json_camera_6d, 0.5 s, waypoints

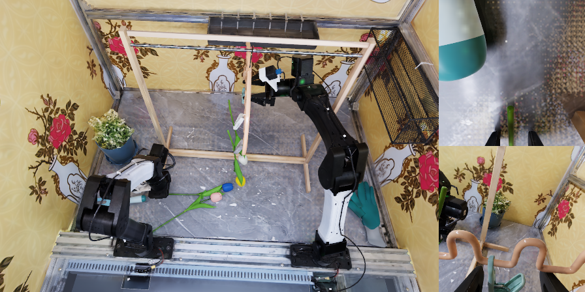R 91 -187 870, -99 2 14, 2 -97 26, 53. L -213 181 1025, 6 51 86, -2 -86 52, 26. Camera 981, 1 -53 -85
{"right": {"position": [0.091, -0.187, 0.870], "rotation": [-0.138, -0.257, -0.956, 0.017, -0.966, 0.257], "gripper": 0.053}, "left": {"position": [-0.213, 0.181, 1.025], "rotation": [-0.998, 0.049, 0.042, -0.020, -0.856, 0.517], "gripper": 0.026}}

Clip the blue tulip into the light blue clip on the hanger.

{"right": {"position": [0.084, -0.182, 0.878], "rotation": [-0.136, -0.291, -0.947, 0.001, -0.956, 0.294], "gripper": 0.054}, "left": {"position": [-0.211, 0.186, 1.030], "rotation": [-0.997, 0.042, 0.066, -0.001, -0.852, 0.524], "gripper": 0.017}}
